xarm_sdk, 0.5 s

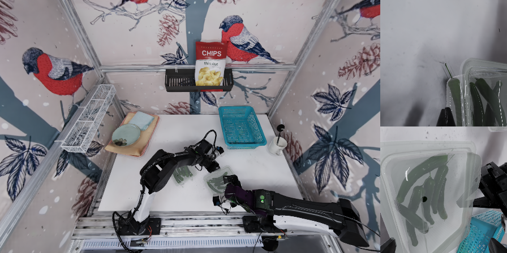R 159 -135 96, 64 23 -73, 67 28 68, 90. L 276 -113 37, -13 -74 -67, -80 -32 51, 0. Camera -107 60 898, 64 -1 -77, -2 -100 0
right.set_servo_cartesian([158.6, -135.1, 95.9, 136.8, 1.2, 111.2])
right.set_gripper_position(788)
left.set_servo_cartesian([275.5, -113.4, 37.4, 142.6, -33.1, -45.4])
left.set_gripper_position(0)

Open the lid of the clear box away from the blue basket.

right.set_servo_cartesian([162.2, -130.6, 99.5, 135.4, 0.2, 110.4])
right.set_gripper_position(793)
left.set_servo_cartesian([265.9, -116.8, 36.4, 141.7, -32.4, -46.0])
